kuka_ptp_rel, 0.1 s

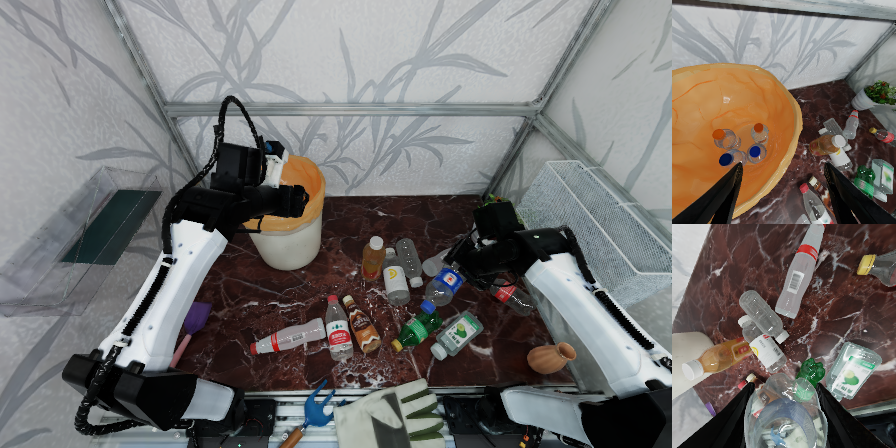R joints 9 77 73 -64 -4 51, 293 -247 204, 37 13 -92, -59 -73 -34, 59. L joints -15 86 99 -50 10 -5, 400 164 357, 71 -36 -60, -33 -93 17, 79. Camera -49 59 795, 64 0 -77, -1 -100 0

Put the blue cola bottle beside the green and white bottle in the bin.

R: PTP_REL {A1 1.43, A2 -0.03, A3 0.55, A4 1.40, A5 -0.06, A6 2.62}
R: GRIP(17.8)
L: PTP_REL {A1 -0.14, A2 -1.98, A3 -2.36, A4 2.66, A5 1.14, A6 -0.57}
L: GRIP(79.7)
